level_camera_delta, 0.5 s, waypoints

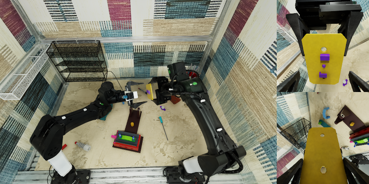R 60 533 439, -58 68 45, 16 63 -76, 80. L 16 561 454, 98 -2 19, 16 65 -74, 93. Camera 881, -1 77 63, 100 2 0

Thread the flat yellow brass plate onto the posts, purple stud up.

R498499498499499501459 L500500500500500500499
